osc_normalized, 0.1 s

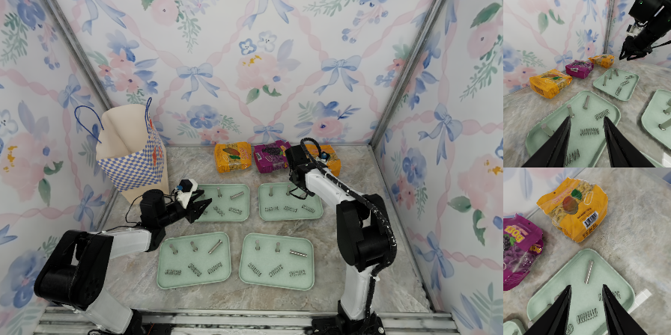R 460 -259 109, 49 -32 -81, -68 -72 -13, 43. L 393 118 140, 63 -74 -24, -76 -64 0, 46. Camera -103 -56 878, 64 1 -76, -3 -100 -3

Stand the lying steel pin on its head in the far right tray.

[0.004, 0.004, -0.006, 0.019, 0.043, -0.052, 0.22, -0.004, -0.046, 0.005, -0.001, 0.006, -0.057, 0.19]
